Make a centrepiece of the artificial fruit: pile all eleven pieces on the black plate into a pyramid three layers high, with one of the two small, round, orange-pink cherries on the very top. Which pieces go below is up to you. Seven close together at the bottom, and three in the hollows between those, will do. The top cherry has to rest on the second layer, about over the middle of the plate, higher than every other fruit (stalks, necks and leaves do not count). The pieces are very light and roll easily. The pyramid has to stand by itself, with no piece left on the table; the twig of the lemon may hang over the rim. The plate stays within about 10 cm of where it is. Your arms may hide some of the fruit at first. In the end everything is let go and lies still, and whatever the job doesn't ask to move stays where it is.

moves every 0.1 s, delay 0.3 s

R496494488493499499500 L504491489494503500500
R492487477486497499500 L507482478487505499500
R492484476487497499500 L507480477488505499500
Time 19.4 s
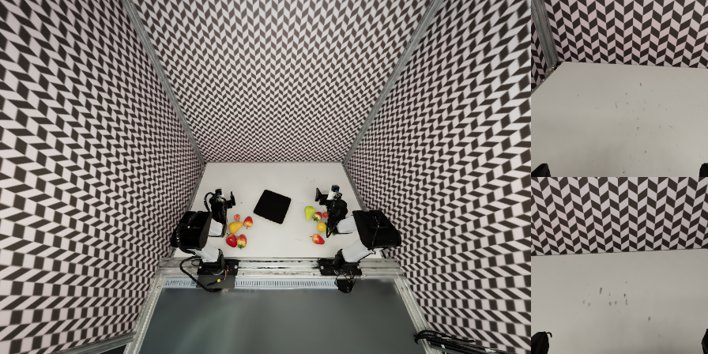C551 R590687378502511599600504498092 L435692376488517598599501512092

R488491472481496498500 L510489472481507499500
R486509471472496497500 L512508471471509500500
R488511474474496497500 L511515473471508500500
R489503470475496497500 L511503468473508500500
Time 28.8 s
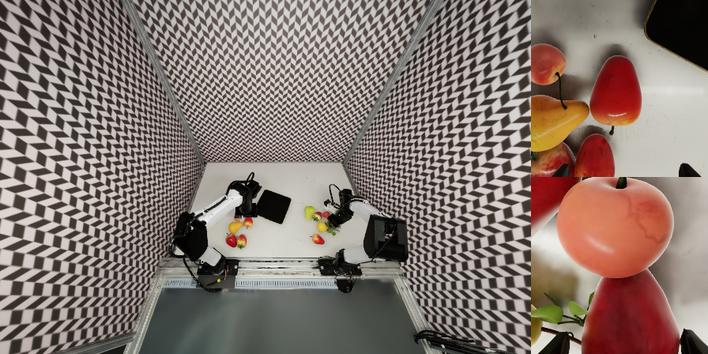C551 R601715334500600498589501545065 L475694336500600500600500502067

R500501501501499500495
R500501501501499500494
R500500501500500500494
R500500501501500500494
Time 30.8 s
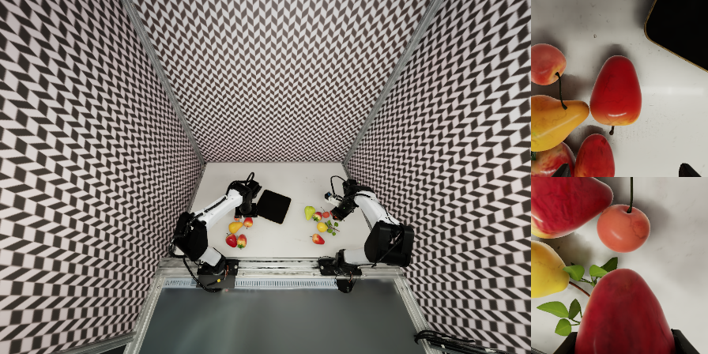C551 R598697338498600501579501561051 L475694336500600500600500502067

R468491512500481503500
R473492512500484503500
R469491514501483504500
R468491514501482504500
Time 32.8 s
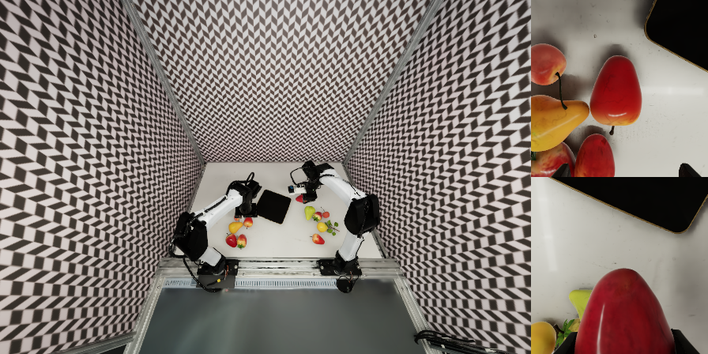C551 R553688361484599499498501600051 L475694336500600500600500502067

R468498511502482504500
R466498510502480504500
R472497509501484503500
R470498508501483503500
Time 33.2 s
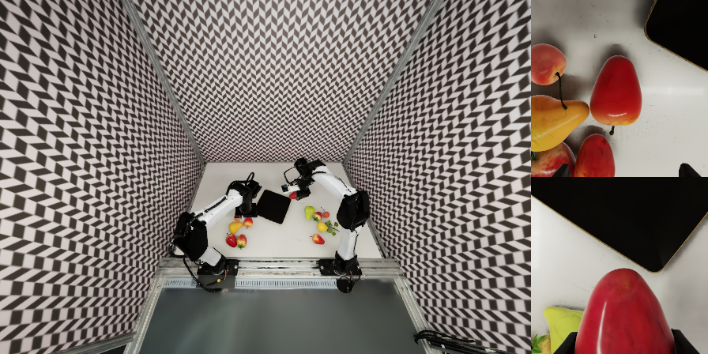C551 R544688366481598500481497598051 L475694336500600500600500502067

R474499504500484502500
R473498507501484503500
R480500502499488502500
R483500499499489502500
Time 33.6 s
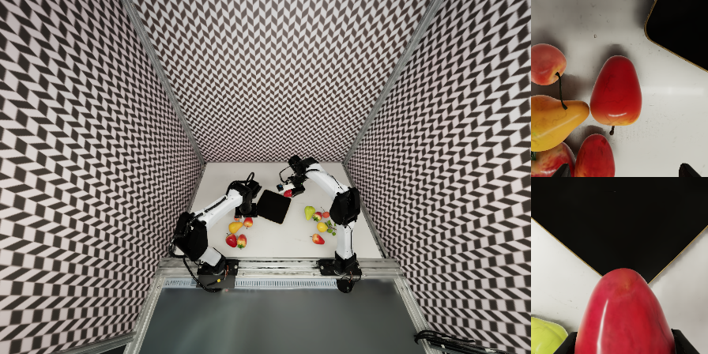C551 R536687371478598500466493594051 L475694336500600500600500502067

R485501499498490501500
R483500500499490501500
R484501500499491501500
R486502497498492501500
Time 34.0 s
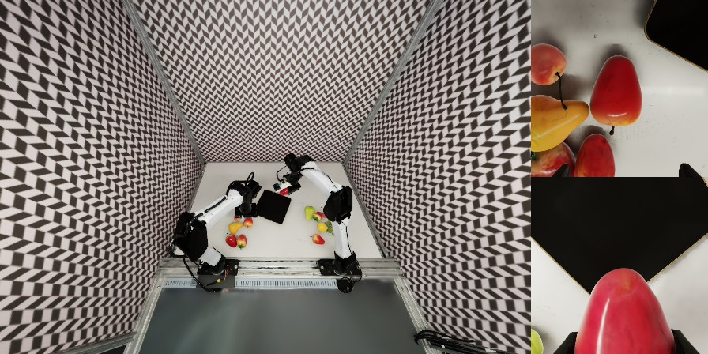C551 R530686374476597499455490589051 L475694336500600500600500502067

R488502496498493501500
R488501498498493501500
R487502498498493501500
R489502497498495501500
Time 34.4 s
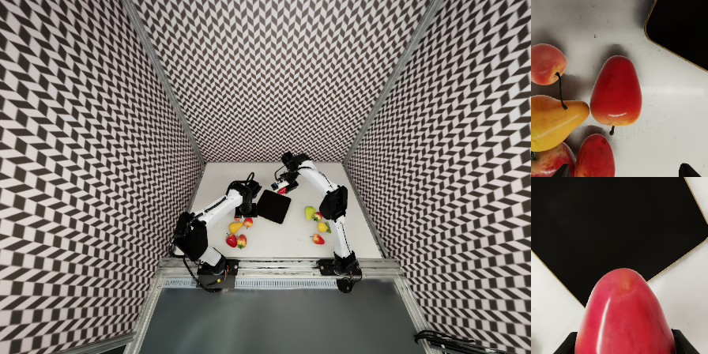C551 R527686376475597499449488585051 L475694336500600500600500502067

R492503494498496500500
R495503492497498500500
R495503494
R495503494
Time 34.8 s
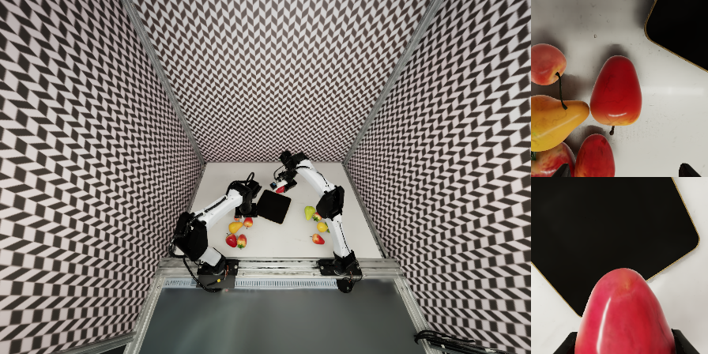C551 R525686377474597499445487582051 L475694336500600500600500502067

R495502494
R496502495
R497502497
hold
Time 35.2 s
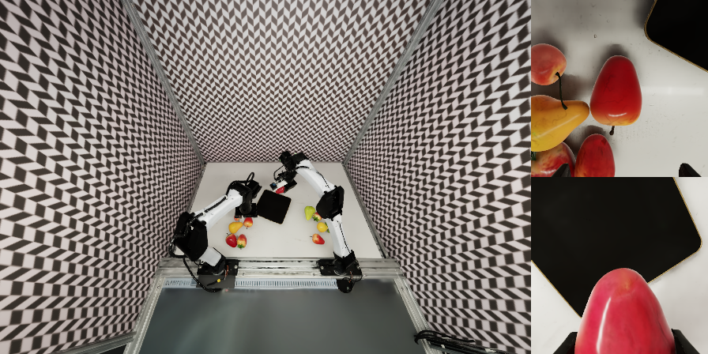C551 R524686376474597498444487582051 L475694336500600500600500502067

hold
hold
hold
hold
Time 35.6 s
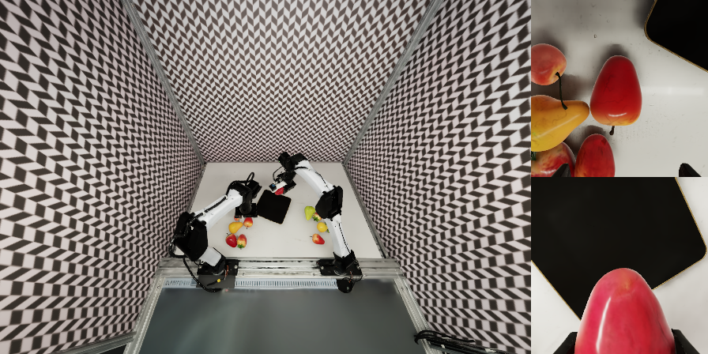C551 R523687375474597495444489582051 L475694336500600500600500502067

hold
L500512499500502500500
L500523499500504501500
L500533499500506500500
L502535503502508499500
R503515500501501494500 L504529507503507498500
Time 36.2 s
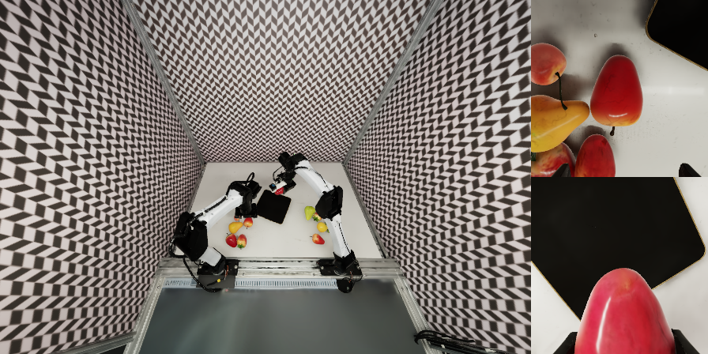C551 R523686375474596496444489582051 L475695336500600499600500502067

R505530500502502488500 L506523509504505497500
R507538499503502485500 L507517510505503497500
R509543501504503482500 L506515509504502497500
R510543505506504481500 L505514507503502498500
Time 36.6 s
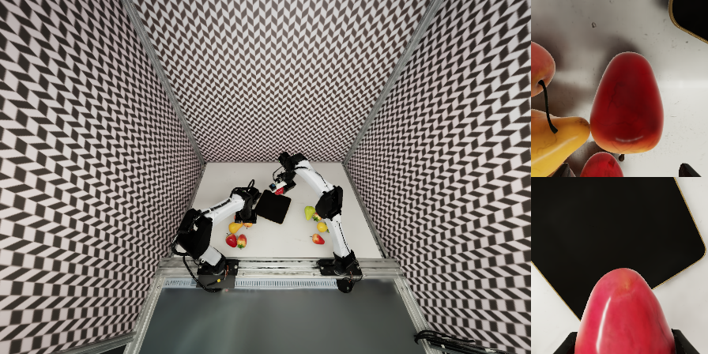C551 R523688375476597495443490582051 L473706333497600496600503497067

R511540507507505482500 L504512507503501498500
R510537507506504486500 L504512505503501499500
R508532507505503491500 L504513505503501499500
R506524508504503495500 L503512505
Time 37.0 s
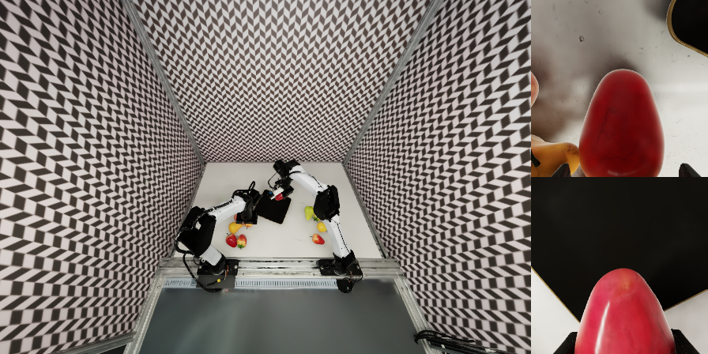C551 R524700373491599495443498582051 L474711334498600498600502496067

R504520507504502497500 L503511505
R504516506503502497500 L503507505
R505514504502502497500 L503505505
R505510503502502497500 L499503503
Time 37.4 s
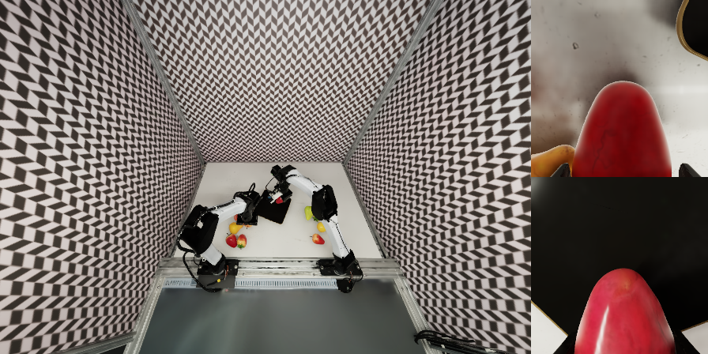C551 R526708373498600498444501583051 L474715335498600498600502496067

R505509502502502497500 L496503503
R506508501501501497500 L496502502
R506506501501501497500 L496501501
R505506501501501497514 L497500501500501499495
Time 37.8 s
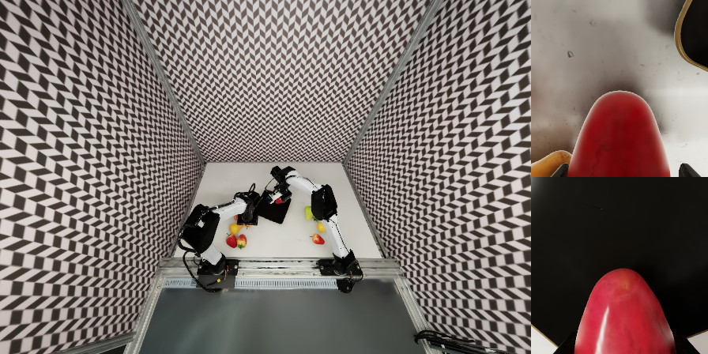C551 R525711374498600499444500583051 L474716335499600500600501496067

R505505501501501497509 L499499502501501499495
R505505501501501497500 L500499502501501499494
R504503501 L501499502501501499494
R502502501 L501499502501501499494
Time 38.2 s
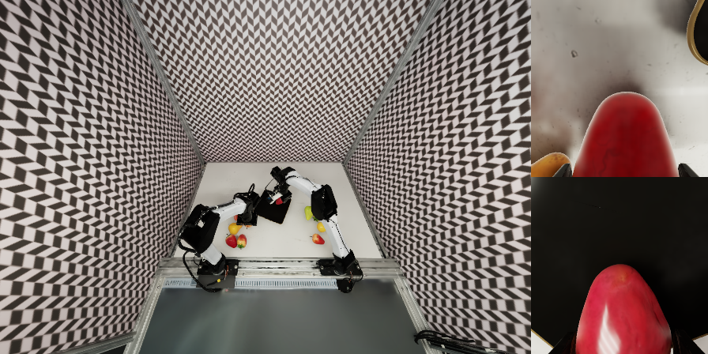C551 R526712374499600499445500583059 L473717335499600499600501496064

L501499502501500499494
L501499502501500499494
L501499502501500499494
L501499502501500499494
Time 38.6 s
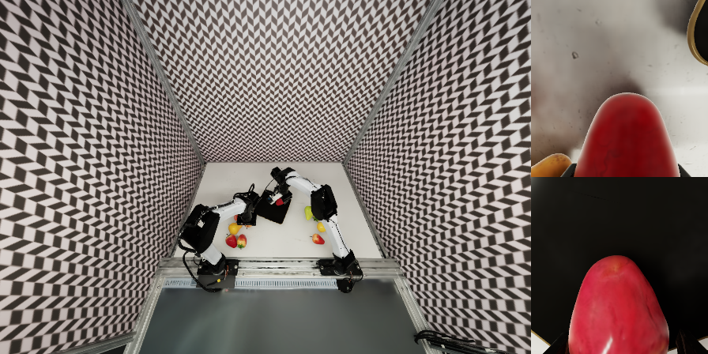C551 R527713375501600500445500584061 L473717335499600499600501495056

L501499501501500499495
L501499501501500499507
R500489499 L500479501
R500479500 L501458501
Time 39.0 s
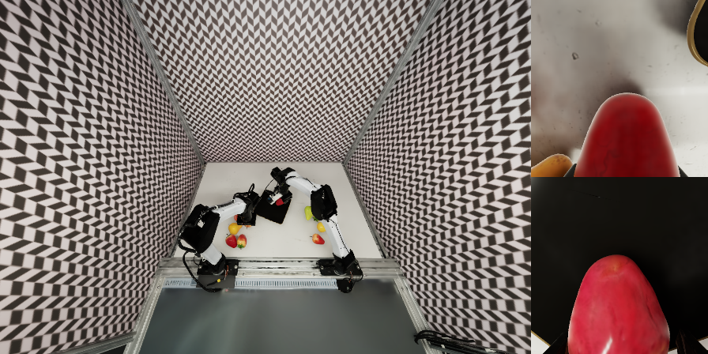C551 R527713375501600500445501584061 L473717335499600499600501494053

R501464498500505501500 L506441503502499500500
R502453497501511501500 L511434504503498500500
R512459482500516500500 L506457497500497502500
R521467469499519500500 L500480489497498504500
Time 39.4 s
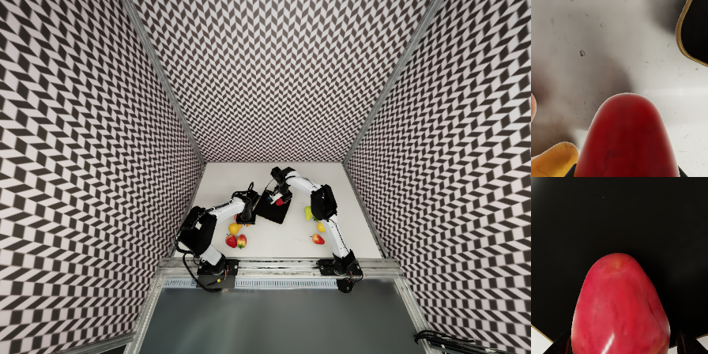C551 R527711375501600500446501584061 L474711337500600502600500495053

R523472467499518500500 L495496487495498505500
R522470470503518502500 L495499490496498504500
R520474473505518504500 L497498494498498503500
R522479470505518503500 L499498496499499503500
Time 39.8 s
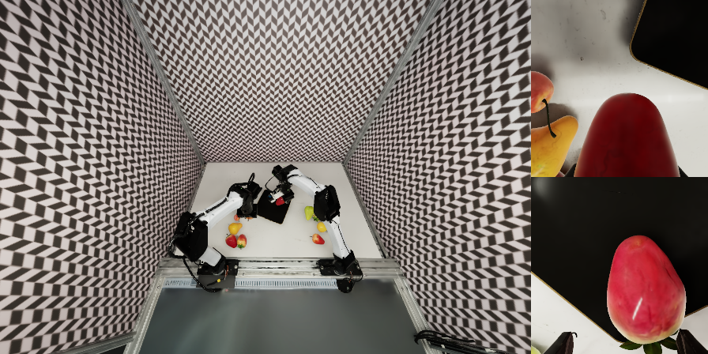C551 R531705369503600496458505591061 L477698339503600506600498496053

R521479471506518504500 L512492502501498502500
R520480473507519504500 L524486509504497502500
R520481474507518504500 L532483515506496501500
R521482473506519504500 L534486517506494501500
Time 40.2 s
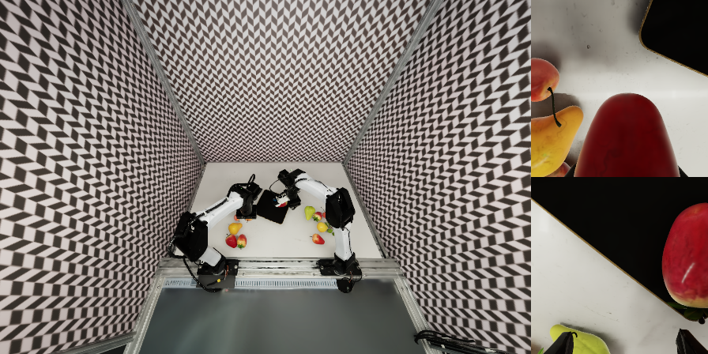C551 R538702358505600494472507596061 L476698337500600504600500497053

R522483473506519504500 L533489515505493502500
R522485472505519503500 L532491515505493502500
R522486472505519503500 L534493516505493502500
R523487471505519503500 L534495517506493502500
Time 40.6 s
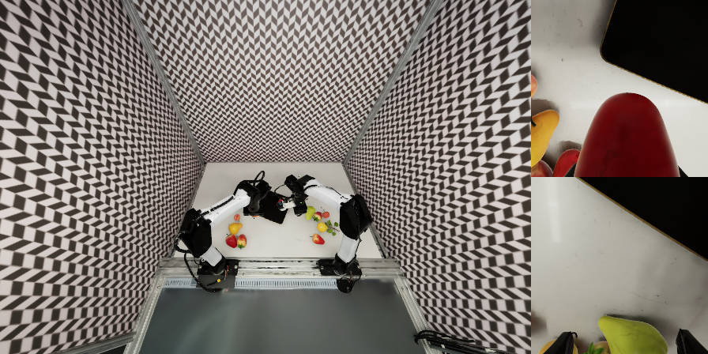C551 R546700346504600495490505599061 L486692341500599510600500498053

R523489471505519503500 L533496517506493502500
R524489470505519503500 L534497517506493501500
R524490471505519503500 L534498517506493501500
R523491472504518502500 L532499517506493501500
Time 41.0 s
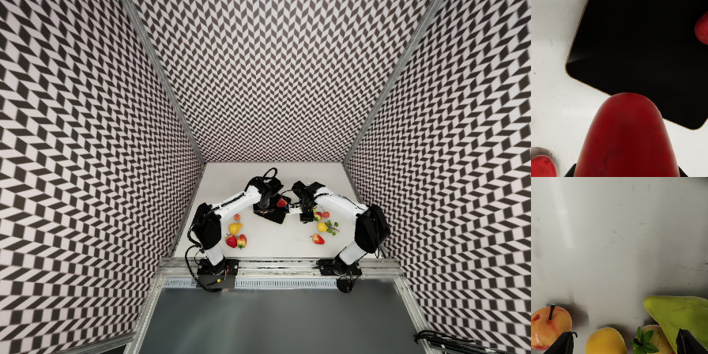C551 R553698335503600496508504600061 L499688345500599516600500503053

R517492481503514502500 L522501513504495502500
R515493483502513501500 L510503508502496502500
R514494484502511501500 L501504504501497503500
R515495483502510501500 L499504503501498503500
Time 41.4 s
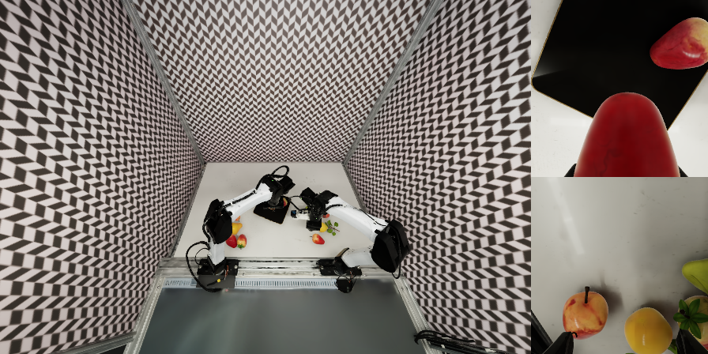C551 R560697325502600498524501597061 L510686350500598522600499508053

R514494485502509501500 L500504503
R512494488502508501500 L501504503
R511495490501507501500 L502504503
R510495490501506501500 L502504503
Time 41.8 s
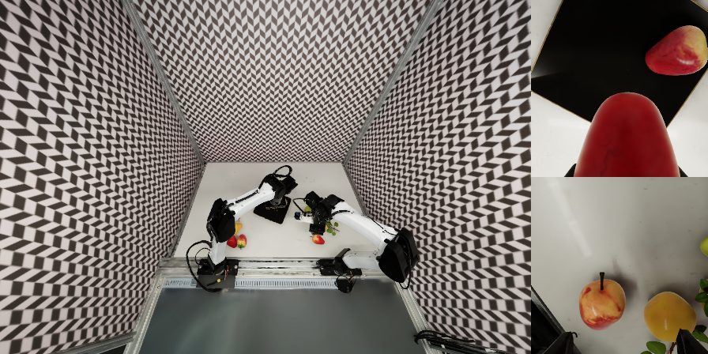C551 R564696320501600499533501594061 L511686350498597523599500511053

R509495490502506501500 L502503502
R508495490502505501500 L501501501
R508496491502504501500
R506496494501503501500
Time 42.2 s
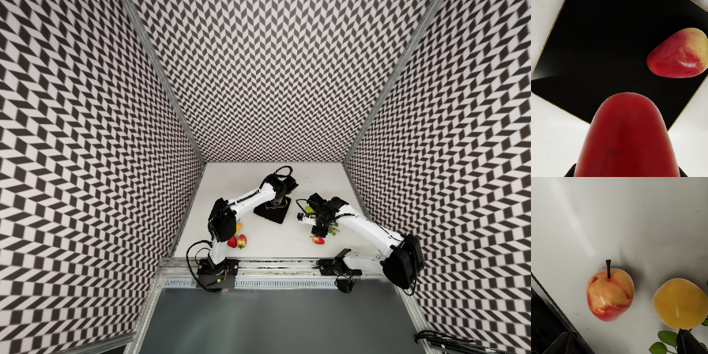C551 R566696318501600498538501593061 L511687351497597524599501511053

R505496496
R503496498
R503496498
R503496498
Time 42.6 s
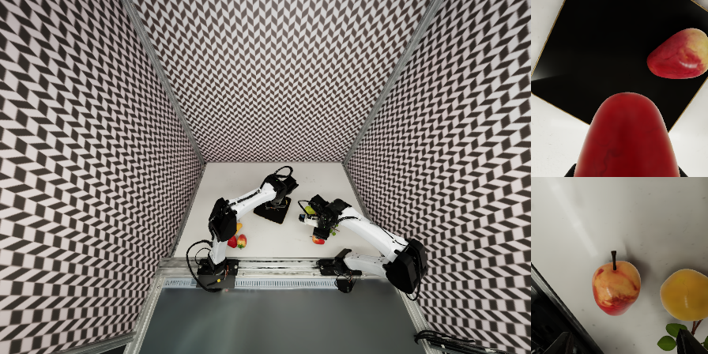C551 R567696315501600498541501591061 L511687351496597524599501511053

R503496498
R502497499
R501498499
hold
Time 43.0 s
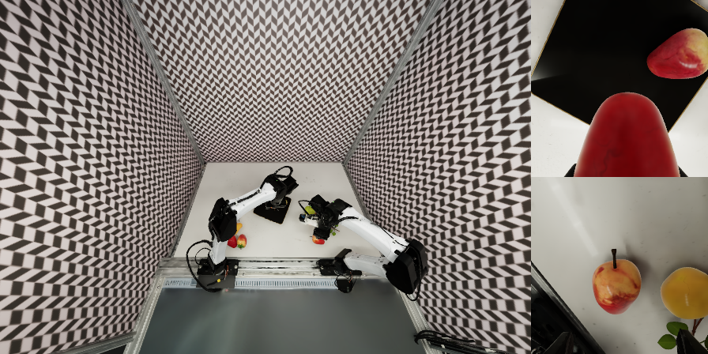C551 R568695315501600499542501591061 L511687351496597524599501511053

hold
hold
hold
L502513496495501499500
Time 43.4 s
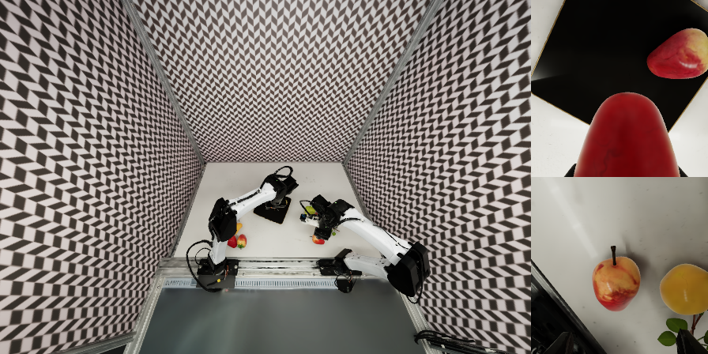C551 R568695315501600500542500591061 L511687351496597524599501511053

L503526493490501498500
R500512498501502500500 L503539489486502498500
R500523496501504500500 L503549485482502499500
R499531495501506500500 L502551484481503499500
R496532499502506501500 L503549485482502498500
R493533505504504502500 L502541489487502497500
R492535508505502503500 L501535492491502498500
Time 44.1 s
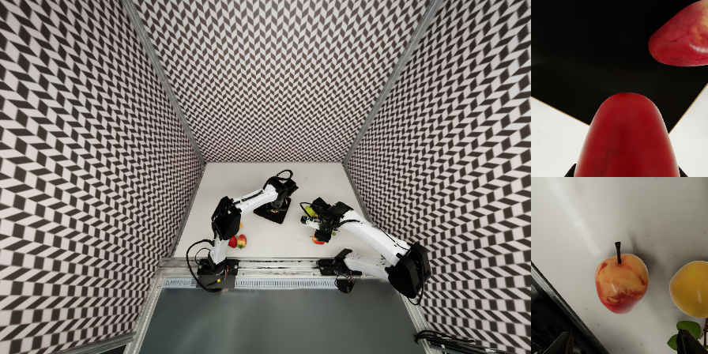C551 R570699312502600497545502589061 L513696348497599513600502510053

R491530510504500503500 L499528495494501498500
R491525511504499503500 L499523497496501498500
R490517511504499503500 L497520497496501499500
R491512510504499503500 L497517497496501499500
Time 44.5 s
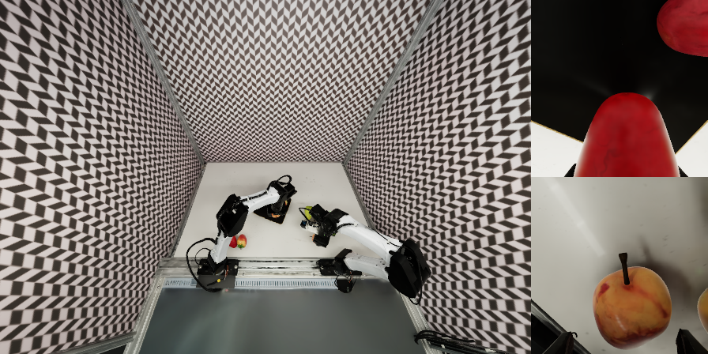C551 R571711310503600496549502587061 L514707346498600503600501509053

R493508508503499502500 L496515497496501500500
R494506506 L495513496496501501500
R495505504 L494512496496501501500
R496503503 L493511496496501501500
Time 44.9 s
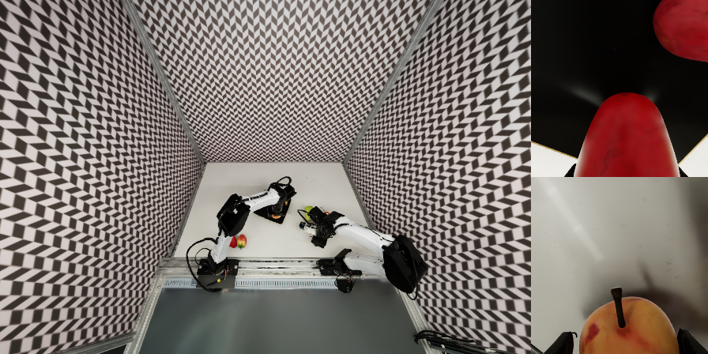C551 R570716311502600498550501587061 L515710346500600503600500508053

R496502503501499500495 L493510495496501501514
R496502502500499500495 L493510495496500501509
R496502502500499500494 L494508496496500501500
R497502502500499500494 L497505497
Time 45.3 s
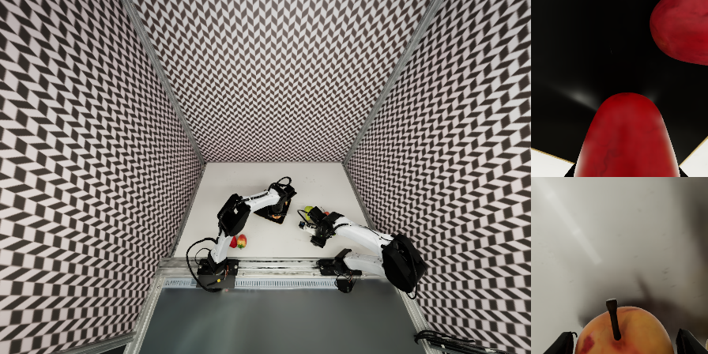C551 R569717312501600500550500587061 L515711346501600504600499508053

R497500502501499501494 L499503498
R498499502501499501494
R499499501501499501494
R499499500500499500494
